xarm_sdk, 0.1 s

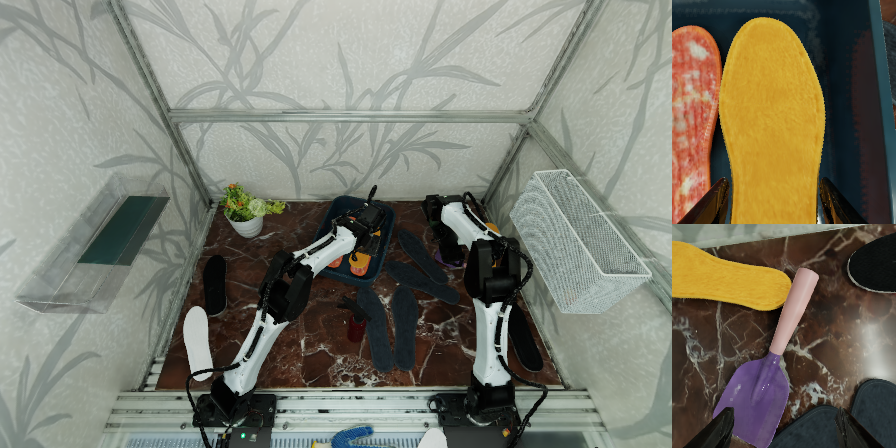R 425 -346 83, -5 -53 -85, -99 12 -1, 69. L 473 -47 72, 47 -18 -86, -35 -93 0, 60. Camera -115 52 889, 64 0 -77, 0 -100 0
right.set_servo_cartesian([425.2, -346.2, 82.8, -179.3, -32.0, -97.1])
right.set_gripper_position(630)
left.set_servo_cartesian([473.3, -47.3, 72.4, -179.8, -30.2, -20.9])
left.set_gripper_position(543)

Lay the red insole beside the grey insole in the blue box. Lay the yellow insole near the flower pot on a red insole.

right.set_servo_cartesian([419.4, -382.2, 81.6, -180.1, -33.7, -104.7])
right.set_gripper_position(635)
left.set_servo_cartesian([480.1, -53.4, 61.3, -179.8, -31.7, -20.3])
left.set_gripper_position(492)
